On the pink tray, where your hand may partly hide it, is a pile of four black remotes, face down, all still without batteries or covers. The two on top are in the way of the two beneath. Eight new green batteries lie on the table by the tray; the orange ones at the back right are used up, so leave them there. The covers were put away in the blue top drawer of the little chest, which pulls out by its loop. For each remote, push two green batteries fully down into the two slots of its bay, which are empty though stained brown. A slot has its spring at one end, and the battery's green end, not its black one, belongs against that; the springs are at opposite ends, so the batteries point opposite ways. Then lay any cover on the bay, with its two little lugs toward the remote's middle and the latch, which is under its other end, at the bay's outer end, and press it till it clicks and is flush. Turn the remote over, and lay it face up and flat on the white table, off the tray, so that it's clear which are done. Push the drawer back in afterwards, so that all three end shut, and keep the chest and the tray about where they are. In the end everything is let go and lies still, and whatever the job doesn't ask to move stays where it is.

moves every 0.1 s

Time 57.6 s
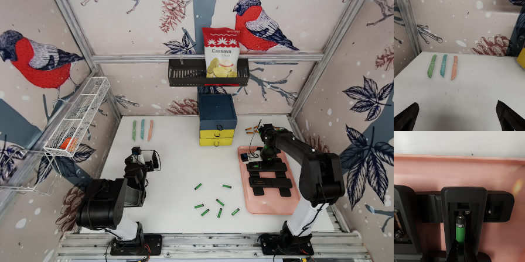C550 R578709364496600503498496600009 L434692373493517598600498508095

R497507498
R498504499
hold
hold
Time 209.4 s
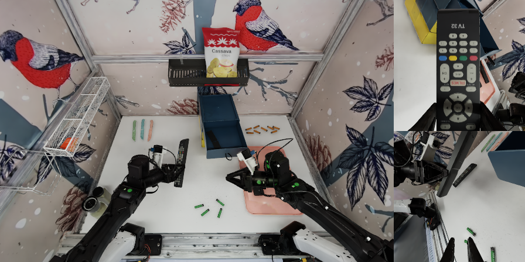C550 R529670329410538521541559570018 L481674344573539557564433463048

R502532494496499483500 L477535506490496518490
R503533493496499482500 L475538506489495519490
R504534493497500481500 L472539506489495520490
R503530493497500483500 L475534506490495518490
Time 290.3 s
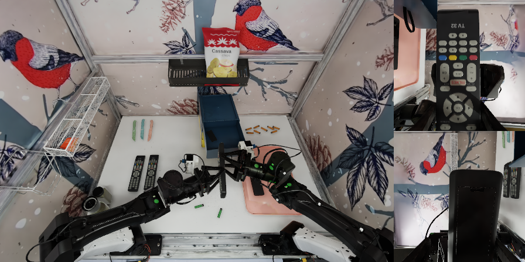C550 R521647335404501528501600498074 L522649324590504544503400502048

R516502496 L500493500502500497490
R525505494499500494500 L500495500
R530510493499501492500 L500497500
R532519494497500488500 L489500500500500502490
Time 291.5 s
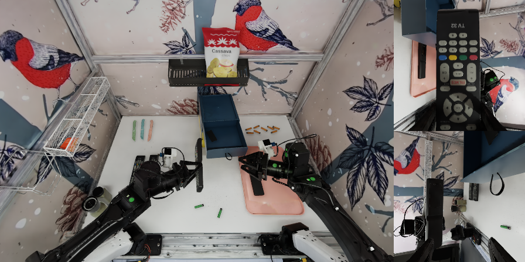C550 R541658338410529532532595504067 L501651329585520549523403499048

R518528502498499484500 L480541499495505523490
R516524502497500487500 L482533500496504519490
R517526503498501485500 L482535502497504520490
R519528503498501484500 L482540503496504522490
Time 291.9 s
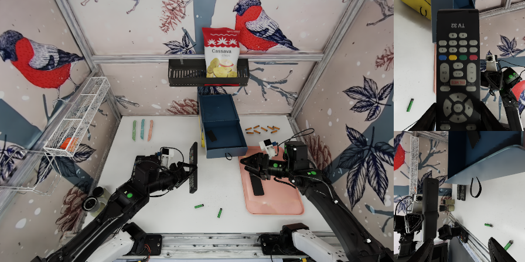C550 R545663340414540532544590506067 L495660332580536548541409500048

R517524503498502486500 L484534503497503519490
R519526504498502485500 L484536505497503520490
R520527504498502484500 L482538507497503521490
R518523504497502486500 L484531507497502518490
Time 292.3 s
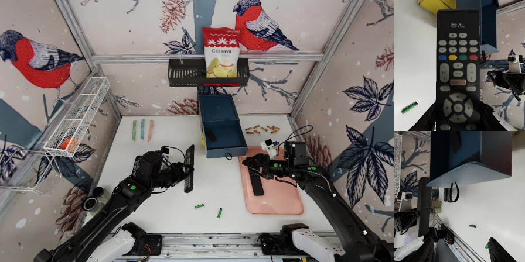C550 R550670343421551534556583507067 L491670336572551547558418501048

R519525504497502485500 L483534508497501519490
R521526504498502484500 L482536509498501521490
R519523503497502486500 L483531508498501518490
R521524504497502485500 L480534510498500520490
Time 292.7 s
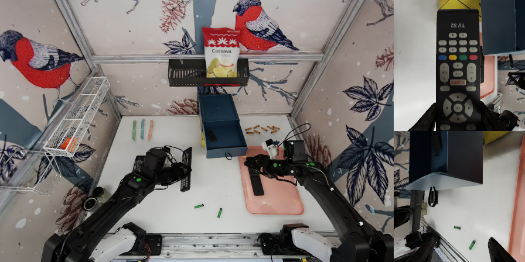C550 R555676346429560536567574508067 L488679340563563546571429500048

R522525504498503484500 L479535511498500522490
R519522503498503486500 L482530509498500519490
R521524503497503485500 L479533510497499521490
R523528504497503484500 L475534512498499522490
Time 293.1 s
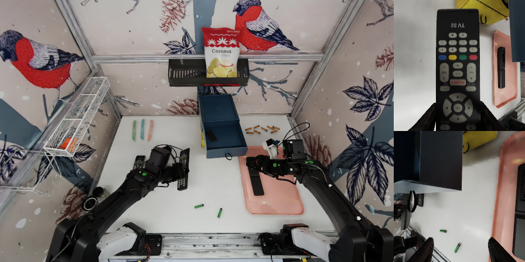C550 R559681348438568538576564509067 L484688345551573546583444499048

R520525502496503487500 L478529509497498519490
R522526503497503485500 L472529509497498521490
R524528504497503483500 L468526511498499523490
R520525503497503486500 L472521508498499519490
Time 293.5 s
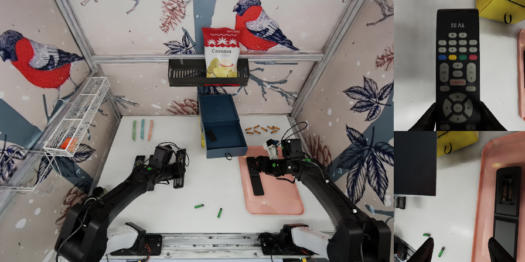C550 R564686351448576540584553509067 L478696350536581547591459499048

R521527504497503486500 L465521506497498521490
R523528505498503484500 L460519505497499522490
R520526502498503487500 L464517503496498519490
R523529502497503485500 L461521502495498521490
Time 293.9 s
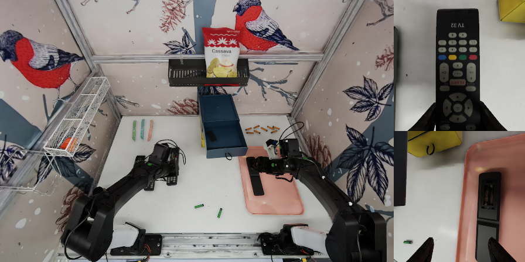C550 R569692354459581542591542509067 L470700355522585549597475500048

R525531503498504483500 L459524500495499523490
R521526502497503486500 L466520498494499519490
R519526500497503487500 L474529495495499516490
R516523500498503488500 L483535493496499513490
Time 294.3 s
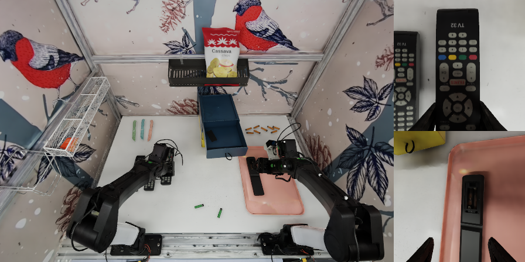C550 R574697357470585544595530508067 L463705357509587549600490500048

R515524500498503488500 L487541492496498511490
R512522498497503489500 L488538488494498510490
R509523498497503487500 L491529489495498507490
R506524498498503486500 L493521491497499505490
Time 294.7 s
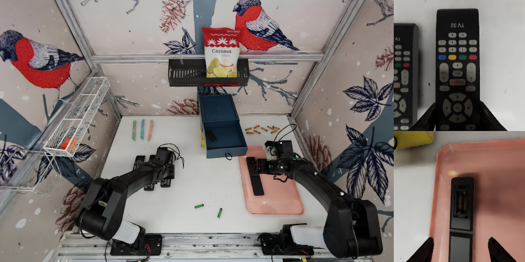C550 R575701359480587545598519508067 L461714358503588548600496500048

R505524497497503487500 L493518489497499504490
R504521495497505488500 L492518486495499504490
R503517495498506490500 L492518485494498504490
R502516494498506491500 L492518485494498504490
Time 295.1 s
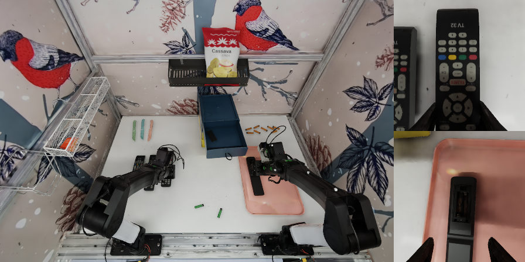C550 R573704359488588547599509510067 L461715359503587550600496500048

R503516494497506492500 L492518483493498504490
R503516494496506493500 L492518482493498504490
R502515493496506493500 L492518483493498504490
R503514492497506494500 L492518483493498504490
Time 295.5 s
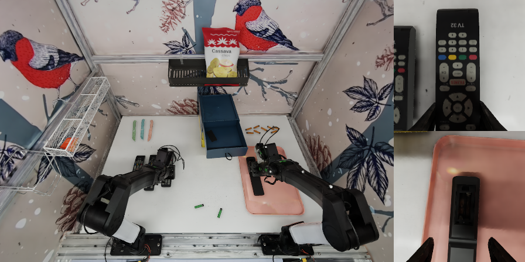C550 R571707359493588547600503509067 L461716359503586550600497500048

R505511492497506495500 L492517482493498504490
R508510492497506497500 L492515482493498504490
R509510492496506497500 L492515482493498504490
R508511491496505498500 L492514482493498504490
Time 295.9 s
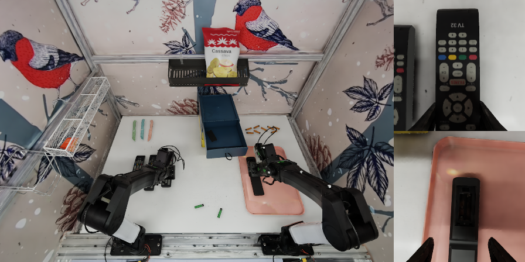C550 R571707360495587548600501508067 L461717359503586550600497500048

R507511491495505498500 L492514482492498504490
R506510492496504498500 L493513484493499503490
R504506494497502499500 L494509487494499502490
R503504495497501499500 L496506491496499501490
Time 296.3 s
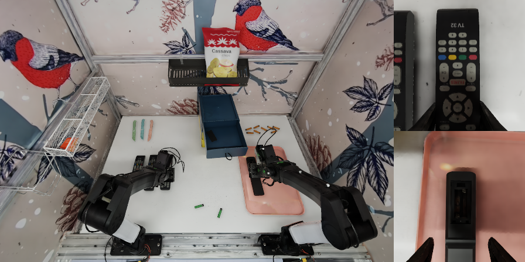C550 R572709359498588547600500504067 L460719357501588547600499500048

R502502496 L497504493497499501490
R501501497 L497504494497499501490
L498504494497499501490
L498504494497499501490
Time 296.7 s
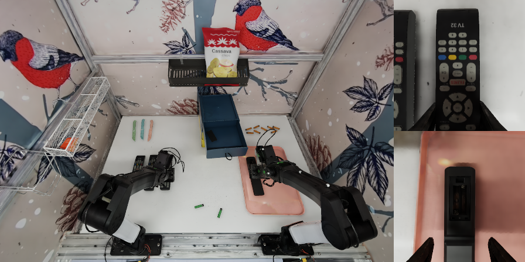C550 R573709357499589545600499504067 L460719357500588547600500501048

L498504494
L499503495
R500499502 L499503496
R500499502 L499503496
R499498502 L499502496
R499498502 L499502496
R499498502 L499503496
R500498502 L499502496
R500498502 L499502496
R499498502 L499502497
R499498502 L499502497
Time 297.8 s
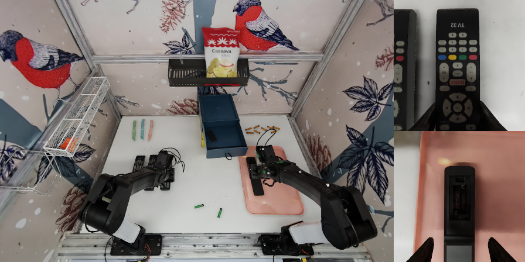C550 R573709357499590544600499504067 L460719356499588547600500502048

L499502497
L499502497
L499502497
L500502497
L500499498
L499495500500500500490
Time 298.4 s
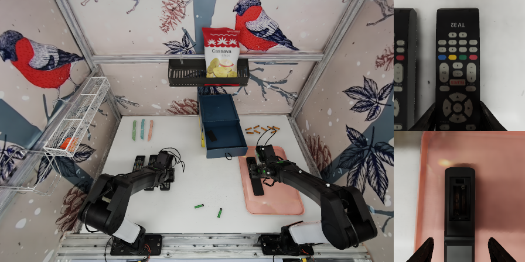C550 R573709358499590545600499504067 L459719356499589546600500502048

L499495501
L500496501
L502496503502501499521
L502495504502501499521
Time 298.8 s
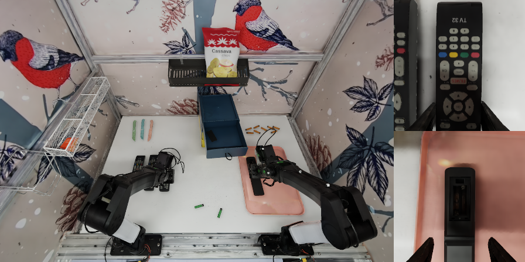C550 R573709358499590545600499504067 L458720354497590543600502502059

L503494507504501499516
L507493511506501497500
L506493511506501498500
L505493510505501498500
R499507501 L505487509505501498500
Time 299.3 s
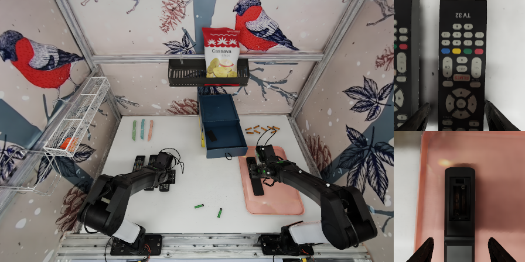C550 R573709358499590544600499504067 L458720353497591542600502503067

R499513502 L504480509505501498500
R499517502 L503466510505500499500
R500518501501499501500 L503455512506500499500
R500517499 L503451514506500499500
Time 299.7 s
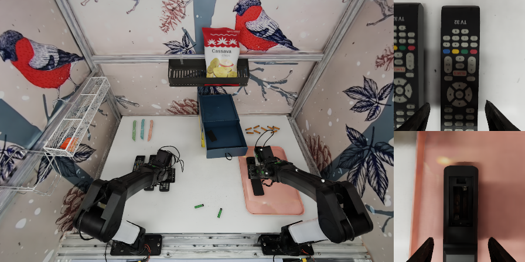C550 R572713358499590544600499505067 L459714353499590543600500502067

R500512499 L502464512506500500500
R501510500 L501472507503500500513
R501510499 L500476505503500501513
R502512498 L501471509504500500507
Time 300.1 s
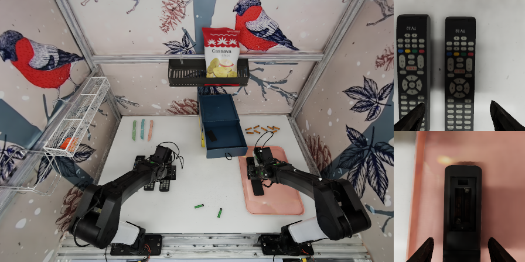C550 R572715359498589545600500505067 L459708353498591541600501502079

R502512496 L502469512506500500500
R502510497 L502471512507500499500
R502509497 L502474511506500500500
R502509497 L502475510506500500500
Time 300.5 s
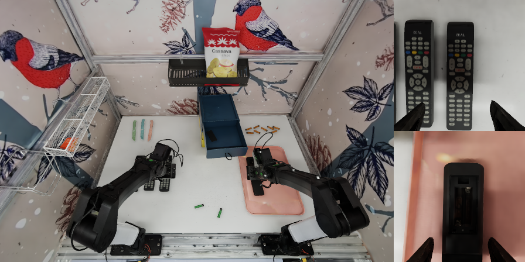C550 R572717359498589545600500505067 L459704353498591541600501502079

R502509496 L502474512506500500500
R502509496 L502474512507500499500
R502508496 L502477512507500499500
R502507496 L503480512507500499500
